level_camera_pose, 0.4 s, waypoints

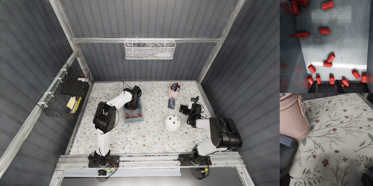R 394 822 529, 9 50 86, 99 8 -15, 99. L -79 817 505, -8 99 13, 100 8 2, 28. Camera 887, -1 77 64, 100 1 0
R598706382509550586599508485099 L480704376492599513600508502028

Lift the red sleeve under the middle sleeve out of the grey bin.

L480712377489598515599511502028
